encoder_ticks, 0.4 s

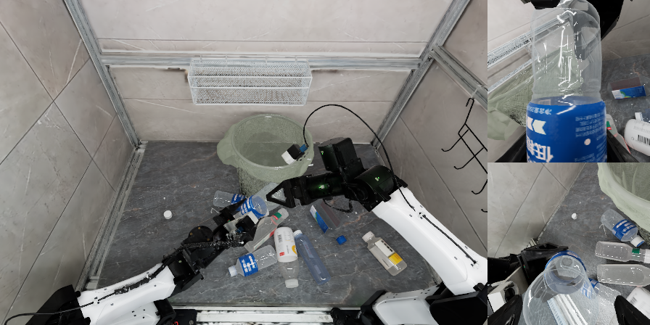R joints 34 80 85 -51 -34 17, 251 -26 316, 17 80 -58, 57 -56 -60, 89. L joints -50 56 20 35 -7 30, 241 51 243, 73 -68 -2, -60 -63 -50, 61. Camera -115 74 874, 65 -1 -76, 0 -100 1
2434,2955,3019,1472,1659,2243,89,1480,2689,2280,2448,1970,2394,61

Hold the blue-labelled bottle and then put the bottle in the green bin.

2459,2945,2973,1531,1692,2276,90,1460,2711,2311,2416,1945,2391,20
